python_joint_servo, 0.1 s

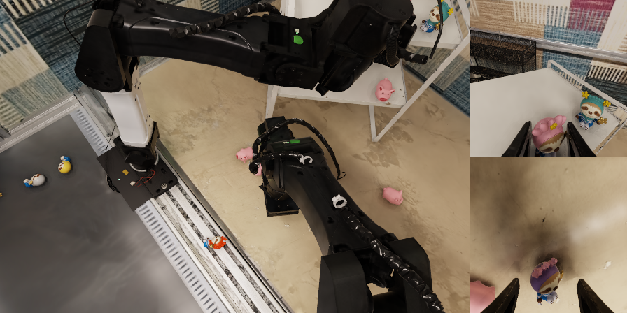R joints 62 114 81 -55 5 95, 187 21 26, 7 -1 -100, -55 -84 -3, 61. L joints -44 95 87 -2 -53 -15, 434 79 366, 98 17 -12, 18 -98 12, 33. Camera -22 -80 700, 27 33 -91, 78 -63 0
right.servo_j([1.088, 1.996, 1.419, -0.957, 0.080, 1.661])
right.gripper.move(0.061)
left.servo_j([-0.771, 1.656, 1.518, -0.029, -0.929, -0.258])
left.gripper.move(0.033)

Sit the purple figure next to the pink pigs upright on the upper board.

right.servo_j([1.074, 2.023, 1.432, -0.961, 0.080, 1.662])
right.gripper.move(0.063)
left.servo_j([-0.771, 1.694, 1.550, -0.039, -0.935, -0.281])
left.gripper.move(0.029)
